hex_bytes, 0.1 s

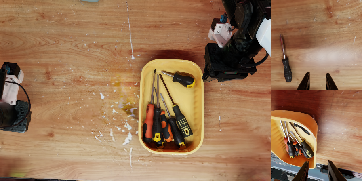R 194 650 151, -20 94 -28, 98 21 -1, 32. L -279 683 69, 2 99 16, 99 0 -11, 27. Camera 763, 1 98 18, 100 -1 0

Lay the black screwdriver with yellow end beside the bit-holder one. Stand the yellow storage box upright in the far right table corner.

800800800800800800A7D8188B77FB801801809B4D
